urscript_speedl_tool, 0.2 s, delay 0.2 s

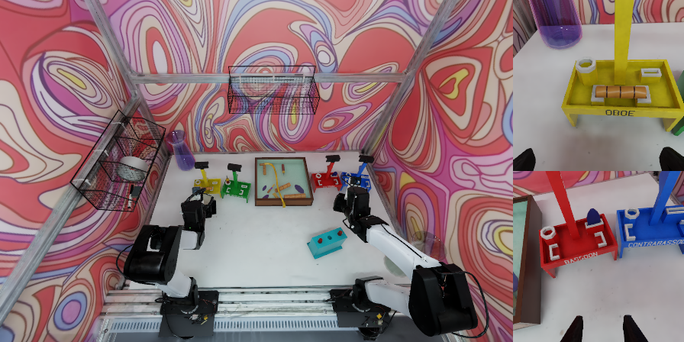R 358 754 481, 15 56 81, 97 6 -22, 31. L -261 812 502, -18 40 90, 98 8 16, 92. Camera 885, -1 77 64, 100 1 0

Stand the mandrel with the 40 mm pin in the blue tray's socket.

speedl(in_tool([-0.050, -0.003, -0.100, -0.10, -0.66, 0.13]), a=5) # right
rq_move(172) # right
speedl(in_tool([0.000, 0.000, 0.000, 0.00, 0.00, 0.00]), a=5) # left
rq_move(0) # left
